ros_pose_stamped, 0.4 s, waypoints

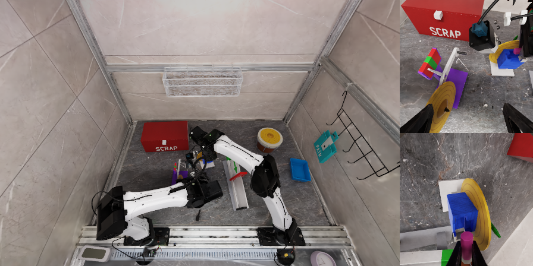R 372 16 133, 36 -5 -93, 90 27 33, 13. L 216 107 173, 76 20 -62, 26 -97 0, 87. Camera -116 60 901, 64 0 -77, 0 -100 0
right_pose: {position: {x: 0.3718, y: 0.0162, z: 0.1331}, orientation: {x: 0.599, y: 0.779, z: 0.090, w: 0.162}}
right_gripper: {position: 0.0131}
left_pose: {position: {x: 0.2164, y: 0.1068, z: 0.1731}, orientation: {x: -0.892, y: -0.119, z: -0.432, w: 0.055}}
left_gripper: {position: 0.0868}

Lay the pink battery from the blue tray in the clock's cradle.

right_pose: {position: {x: 0.3718, y: 0.0196, z: 0.1251}, orientation: {x: 0.599, y: 0.779, z: 0.086, w: 0.166}}
right_gripper: {position: 0.0000}
left_pose: {position: {x: 0.2164, y: 0.1069, z: 0.1731}, orientation: {x: -0.892, y: -0.119, z: -0.432, w: 0.055}}
left_gripper: {position: 0.0877}
